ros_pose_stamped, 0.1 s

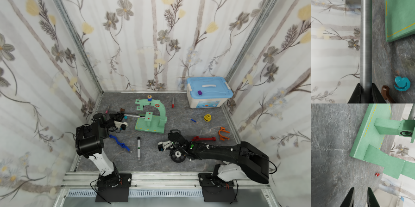R 244 -37 96, 72 33 -61, 54 28 79, 19. L 405 304 106, 74 -63 -23, -26 5 -96, 16. Camera -126 60 897, 63 0 -78, 0 -100 0
right_pose: {position: {x: 0.2443, y: -0.0370, z: 0.0958}, orientation: {x: 0.473, y: 0.762, z: 0.370, w: 0.244}}
right_gripper: {position: 0.0188}
left_pose: {position: {x: 0.4048, y: 0.3040, z: 0.1059}, orientation: {x: -0.375, y: 0.689, z: -0.579, w: 0.222}}
left_gripper: {position: 0.0158}

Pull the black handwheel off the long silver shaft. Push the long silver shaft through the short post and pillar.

right_pose: {position: {x: 0.2442, y: -0.0371, z: 0.0957}, orientation: {x: 0.473, y: 0.761, z: 0.371, w: 0.244}}
right_gripper: {position: 0.0183}
left_pose: {position: {x: 0.4027, y: 0.2943, z: 0.1059}, orientation: {x: -0.372, y: 0.689, z: -0.581, w: 0.220}}
left_gripper: {position: 0.0000}
